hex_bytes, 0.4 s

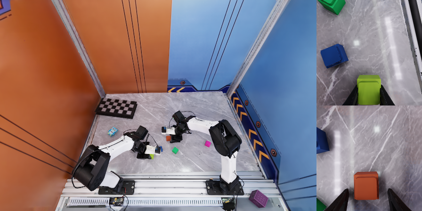R 84 884 428, -44 90 -2, 1 3 100, 61. L -61 863 296, 45 89 -9, -18 -1 -98, 31. Camera 900, -1 77 64, 100 1 0

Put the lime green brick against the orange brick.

7B06BD61A7178189C556D8E062E68383B80977FCC8
